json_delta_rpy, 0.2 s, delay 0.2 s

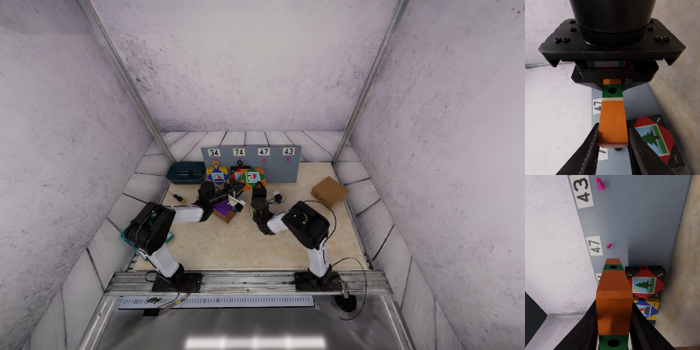R 408 -46 183, 100 3 0, -1 13 -99, 30. L 390 34 194, 54 -83 -12, -2 13 -99, 30. Camera -142 -67 893, 66 0 -75, 0 -100 0

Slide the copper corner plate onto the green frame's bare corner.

{"right": {"position": {"x": 0.5, "y": -0.5, "z": -0.1}, "grip": 0.00}, "left": {"position": {"x": 1.5, "y": -0.8, "z": 0.0}, "grip": 0.26}}
